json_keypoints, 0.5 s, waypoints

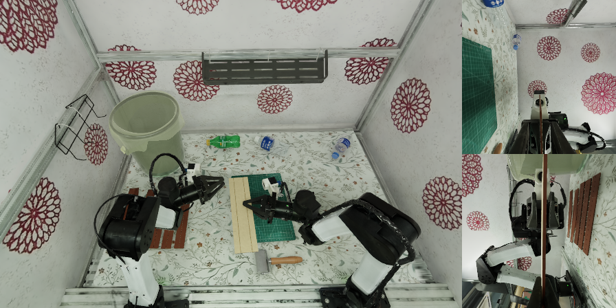R 268 1 169, 26 97 0, 0 0 -100, 2. L 363 86 168, 34 -94 2, -3 1 100, 23. Camera -104 68 878, 64 -3 -77, -7 -100 -2
{"right": {"points": [237.5, -114.8, 169.4, 268.5, 1.2, 180.0, 268.5, 1.1, 157.9]}, "left": {"points": [322.6, 199.4, 165.7, 362.1, 86.6, 189.2, 363.5, 86.2, 146.7]}}

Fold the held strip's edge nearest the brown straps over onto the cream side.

{"right": {"points": [237.2, -114.2, 168.6, 268.0, 1.8, 178.8, 268.0, 1.8, 158.8]}, "left": {"points": [314.7, 181.0, 148.2, 351.4, 66.9, 170.4, 351.8, 66.8, 127.6]}}
